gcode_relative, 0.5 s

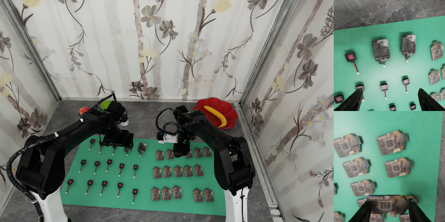R 366 -108 82, -3 19 -98, 99 -13 -5, 51. L 371 146 106, 13 -23 -96, -18 -96 21, 82. Camera -99 -41 874, 67 -1 -74, 3 -100 4

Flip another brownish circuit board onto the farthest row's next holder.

T1 G91 G1 X-34.9 Y23.2 Z39.9 A14.2 B7.0 C-11.9 S40.3
T2 G91 G1 X-39.6 Y-9.3 Z34.9 A-11.1 B-13.5 C-6.8 S82.6
